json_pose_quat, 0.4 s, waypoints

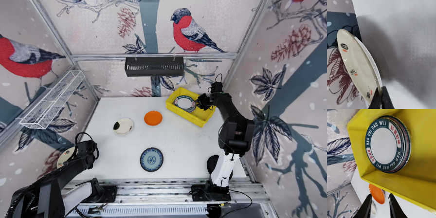R 516 -293 179, 55 42 -72, -56 -45 -69, 28. L 164 464 37, 14 70 -70, -16 -68 -71, 5. Camera -52 -56 795, 64 0 -77, -1 -100 -1
{"right": {"position": [0.516, -0.293, 0.179], "rotation": [0.334, -0.835, 0.402, -0.169], "gripper": 0.028}, "left": {"position": [0.164, 0.464, 0.037], "rotation": [0.386, -0.916, 0.101, -0.036], "gripper": 0.005}}

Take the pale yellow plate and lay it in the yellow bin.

{"right": {"position": [0.478, -0.300, 0.214], "rotation": [0.320, -0.834, 0.423, -0.154], "gripper": 0.031}, "left": {"position": [0.170, 0.438, 0.078], "rotation": [0.401, -0.910, 0.098, -0.041], "gripper": 0.000}}
